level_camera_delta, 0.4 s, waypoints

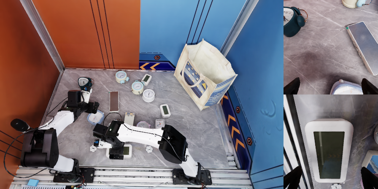R -98 887 264, -2 100 1, 1 -1 100, 93. L -288 866 529, 18 72 67, 97 0 -26, 94. Camera 964, 2 82 57, 100 -3 0

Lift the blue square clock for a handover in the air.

R518421583513539562501 L518509451423519527500
